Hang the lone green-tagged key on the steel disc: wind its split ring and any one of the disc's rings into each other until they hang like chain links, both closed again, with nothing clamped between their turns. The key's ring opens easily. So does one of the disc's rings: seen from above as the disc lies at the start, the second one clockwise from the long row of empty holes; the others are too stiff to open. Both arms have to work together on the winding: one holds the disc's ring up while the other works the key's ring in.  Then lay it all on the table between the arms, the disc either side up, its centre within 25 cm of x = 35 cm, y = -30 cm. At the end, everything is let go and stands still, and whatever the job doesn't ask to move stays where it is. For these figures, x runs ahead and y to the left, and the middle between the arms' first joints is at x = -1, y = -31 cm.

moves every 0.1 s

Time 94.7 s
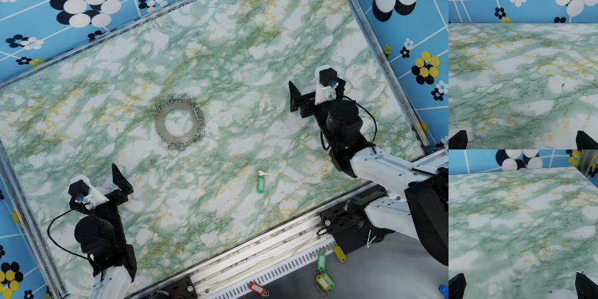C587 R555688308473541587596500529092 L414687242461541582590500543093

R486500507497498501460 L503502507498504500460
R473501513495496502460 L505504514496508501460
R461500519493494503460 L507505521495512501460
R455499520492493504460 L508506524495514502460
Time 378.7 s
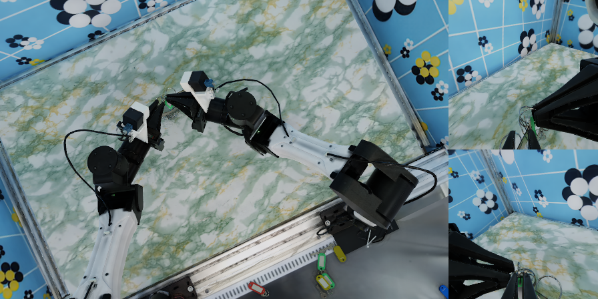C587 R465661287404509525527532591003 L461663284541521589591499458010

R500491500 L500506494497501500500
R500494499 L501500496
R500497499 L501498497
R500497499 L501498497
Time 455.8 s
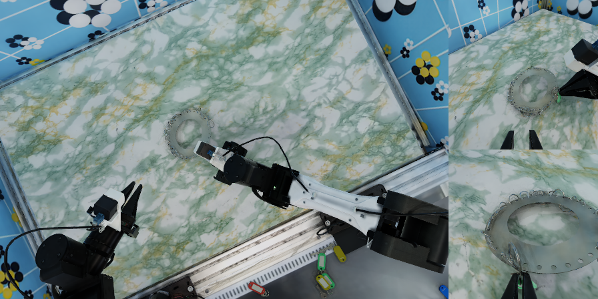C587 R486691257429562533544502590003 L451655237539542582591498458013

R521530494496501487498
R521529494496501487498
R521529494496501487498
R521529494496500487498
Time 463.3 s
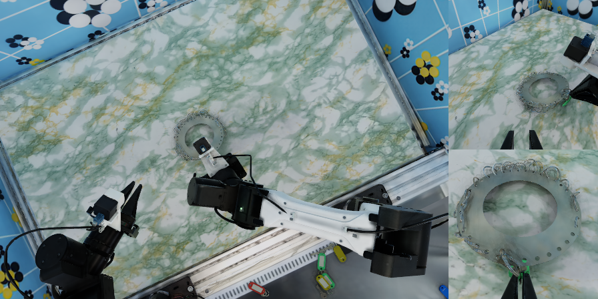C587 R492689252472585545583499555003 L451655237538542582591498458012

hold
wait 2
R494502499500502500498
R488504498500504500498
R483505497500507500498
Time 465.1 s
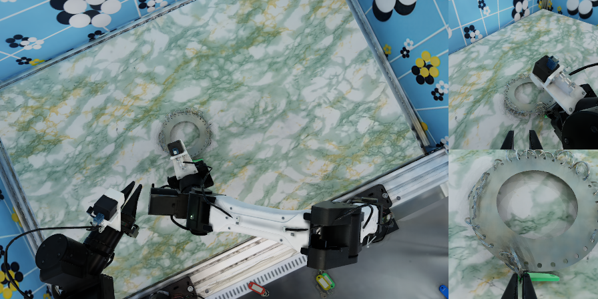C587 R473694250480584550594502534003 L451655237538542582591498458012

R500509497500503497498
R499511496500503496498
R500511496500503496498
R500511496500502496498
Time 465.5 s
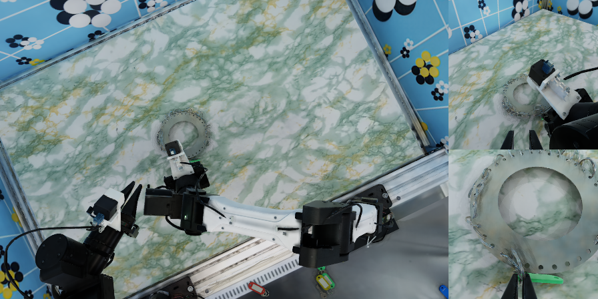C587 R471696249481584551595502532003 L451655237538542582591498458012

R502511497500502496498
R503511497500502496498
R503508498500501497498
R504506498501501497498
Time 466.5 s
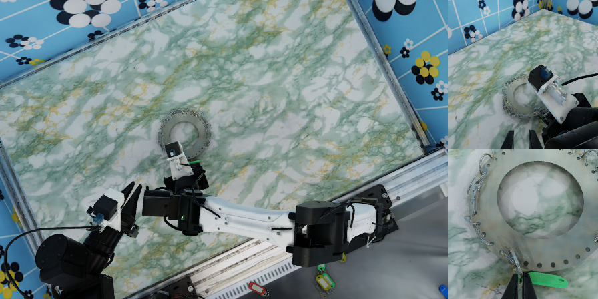C587 R471698249484584551595500530003 L451655237538542582591498458012

R502503499
R502502499
R501502499
R501502499
R501502499
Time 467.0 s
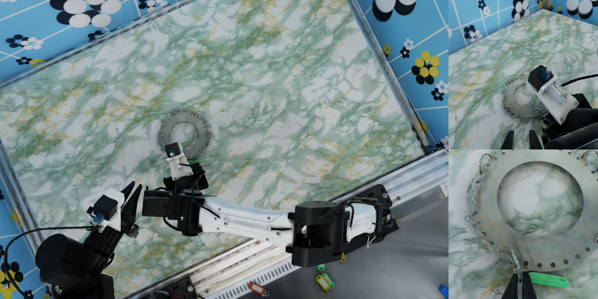C587 R471698249484584552595500530003 L451655237538542582591498458012

R501502499
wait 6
R501501499500500499514
R501501499500500499514
R500501499500500499511
R498499500
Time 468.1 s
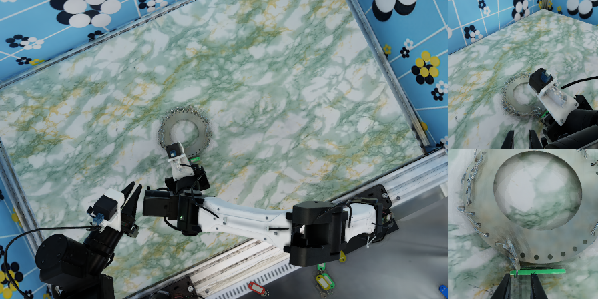C587 R472700249486585552595497530015 L451655237538542582591498458012

R497496501
R496494501
R496495501
R497495501
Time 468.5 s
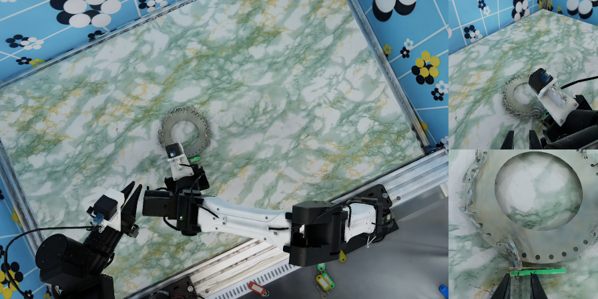C587 R472699249486585552595498530015 L451655237538542582591498458012

R499490497500495502500
R502486493500490501500
R506480486498483500500
R508471481496478500500
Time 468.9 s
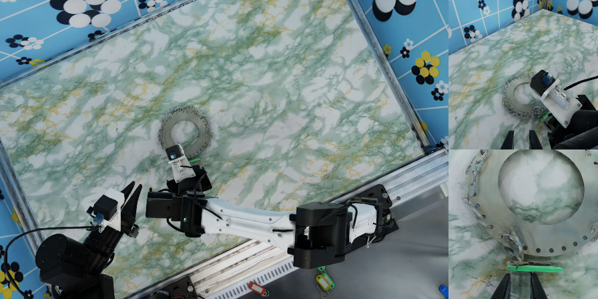C587 R474699247484586549593496537015 L451655237538542582591498458012

R504472485496482502500
R499479491498488503500
R498490496499493502500
R501498497499495500500
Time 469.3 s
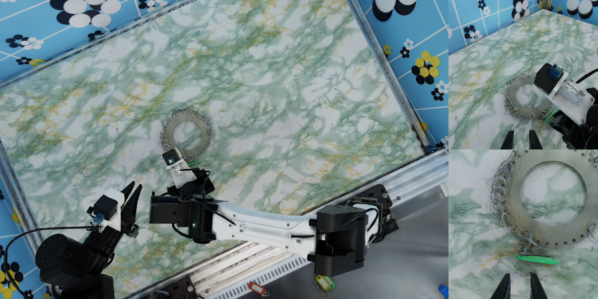C587 R473693244477586545589499546015 L451655237538542582591498458012

R502498498500497500500
R503498498
R502497499
R500494499
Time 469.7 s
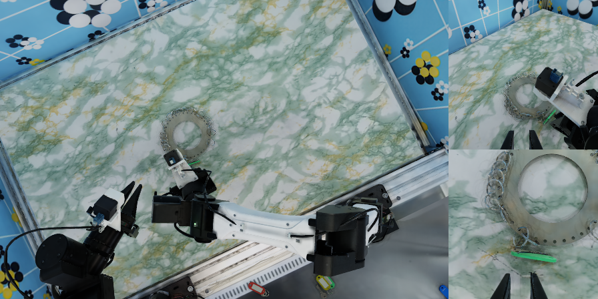C587 R474694244478587545588497548015 L451655237538542582591498458012

R498492499
R498494500
R499498500
hold
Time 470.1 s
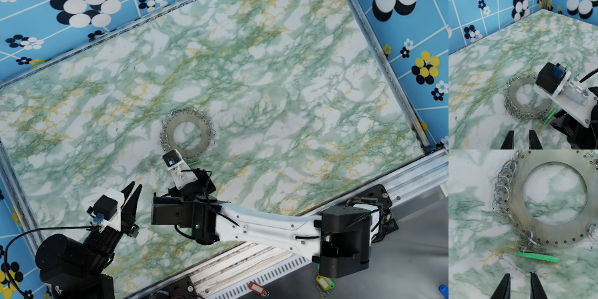C587 R474692244475586545587500549015 L451655237538542582591498458012

R501502500
R501502500
R501502500
R501502500
R501502500
R501502500
R501502500
R501502500
R501502500
R501502500
R501502501
R512485501501494500535
R524468500502489501535
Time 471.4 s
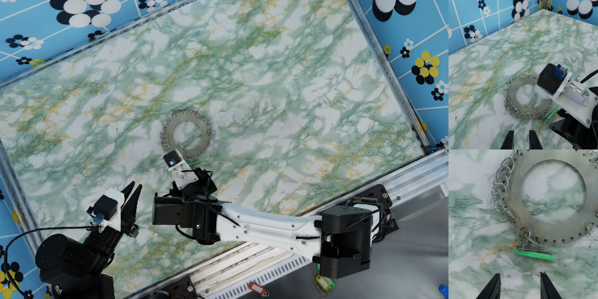C587 R476692243477586544586497551040 L451655237538542582591498458012

R534454500503485503518
R533441501504482508500
R532445501506481509500
R534456501506480508500
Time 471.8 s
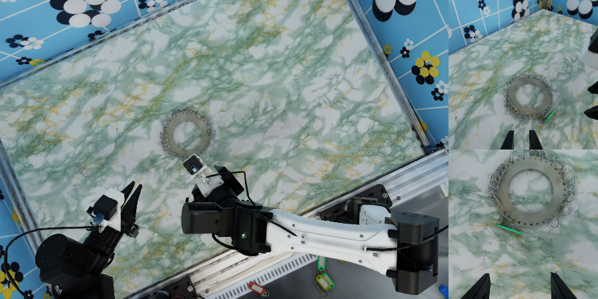C587 R490676242465583543577499564049 L451655237538542582591498458012

R520475502505486505500
R506488502503491503500
R494495502502495502500
R494500501500497502500
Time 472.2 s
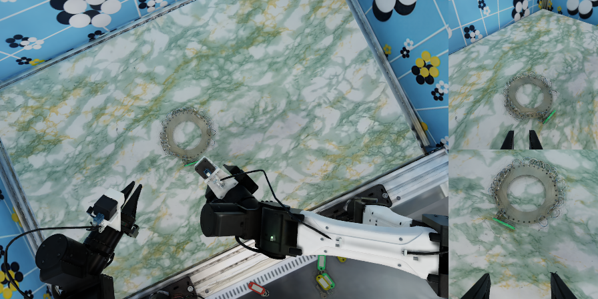C587 R495671242460581543571498570049 L451655237538542582591498458012

R495500501
R495500502
R496500502
R497500502
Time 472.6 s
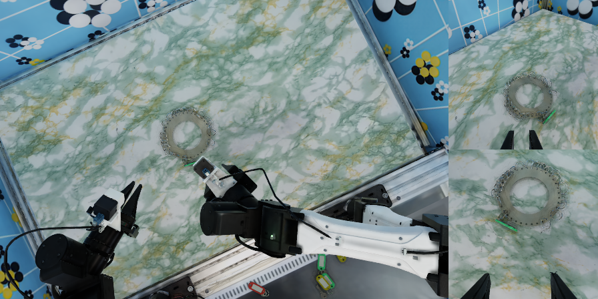C587 R493671243458581542570499571049 L451655237538542582591498458012

hold
hold
hold
hold
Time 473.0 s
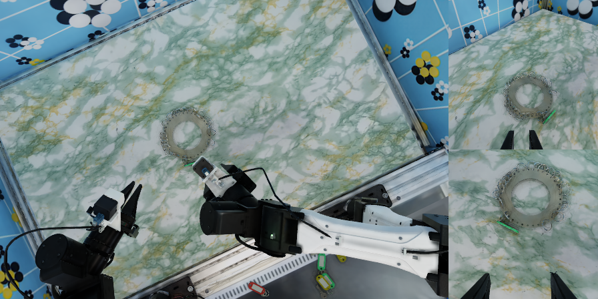C587 R493671243458581541570500571049 L451655237538542582591498458012

hold
hold
hold
hold
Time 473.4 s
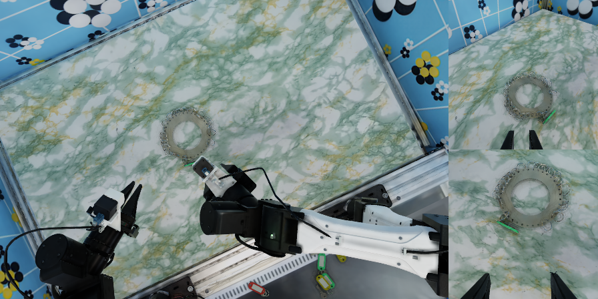C587 R493671243458581541570500571049 L451655237538542582591498458012

hold
hold
hold
hold
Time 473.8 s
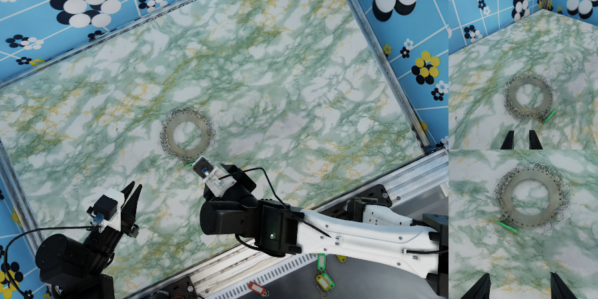C587 R493671243458581541570500571049 L451655237538542582591498458012

hold
hold
hold
hold
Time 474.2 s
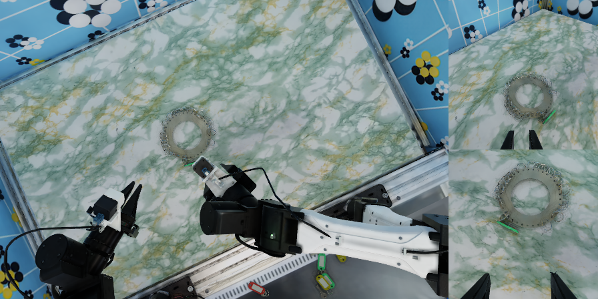C587 R493671243458581541570500571049 L451655237538542582591498458012

done
